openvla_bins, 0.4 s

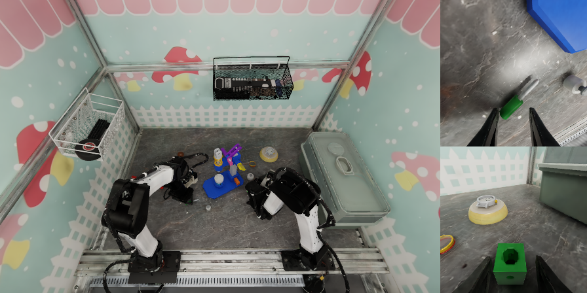R 259 165 969, 52 -53 67, 85 41 -34, 51. L -154 258 891, 25 69 68, 86 17 -49, 33. Camera 883, 0 -63 -78

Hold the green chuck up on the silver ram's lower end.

128 128 128 127 128 128 144 128 128 128 88 24 19 93
